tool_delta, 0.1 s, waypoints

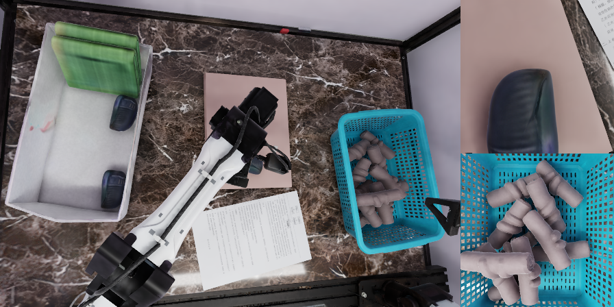R 573 462 -17, -6 91 41, 99 0 13, 96. L 170 630 71, 35 93 -14, -29 -4 -96, 86. Camera 702, 22 97 14, 98 -22 0

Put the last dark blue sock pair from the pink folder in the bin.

R500500500500500500500 L500491517505499497501
